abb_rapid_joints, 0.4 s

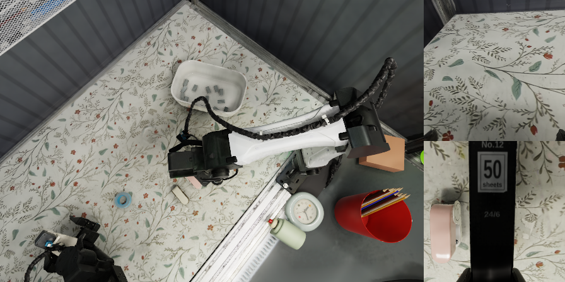R joints 48 94 68 -58 6 52, 220 -86 88, 13 0 -99, -8 -100 -1, 26. L joints -5 100 26 49 -21 0, 406 327 62, 88 27 -39, 23 -96 -16, 96. Camera 139 -8 760, 18 -21 -96, -76 -65 0
T_ROB_R: MoveAbsJ [47.7,94.3,68.3,-58.3,6.1,51.9], vmax, fine, tool0;
T_ROB_R: g_MoveTo 26.4;
T_ROB_L: MoveAbsJ [-5.2,99.7,26.1,48.8,-20.7,0.2], vmax, fine, tool0;
T_ROB_L: g_MoveTo 95.6;

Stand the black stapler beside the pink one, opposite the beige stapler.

T_ROB_R: MoveAbsJ [47.4,95.0,61.5,-50.4,8.4,54.2], vmax, fine, tool0;
T_ROB_R: g_MoveTo 20.7;
